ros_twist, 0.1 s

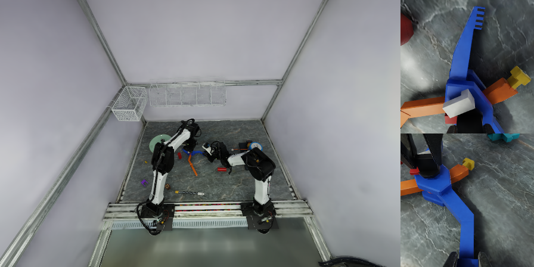R 373 8 35, 45 74 -50, 85 -52 -1, 18. L 386 111 62, 0 0 -100, 91 -41 0, 19. Camera -108 38 889, 62 0 -78, -2 -100 -1

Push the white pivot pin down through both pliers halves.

right_twist: {linear: {x: 0.000, y: 0.000, z: 0.000}, angular: {x: 0.00, y: 0.00, z: 0.00}}
right_gripper: {position: 0.000}
left_twist: {linear: {x: 0.000, y: -0.001, z: 0.006}, angular: {x: 0.02, y: -0.03, z: 0.00}}
left_gripper: {position: 0.032}
